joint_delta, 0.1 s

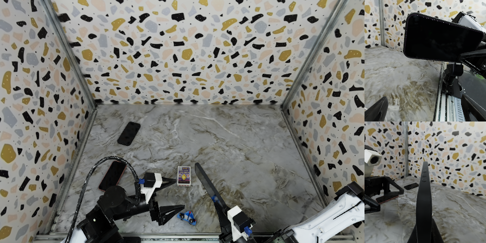R joints 117 55 35 4 88 13, 59 -55 288, 88 47 0, 47 -88 8, 10. L joints -46 22 16 4 28 -13, 107 72 254, 27 -96 -2, -94 -27 22, 92. Camera -138 62 889, 65 -1 -76, 0 -100 1

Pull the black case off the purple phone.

R500499500500500500490 L483510532525460352501
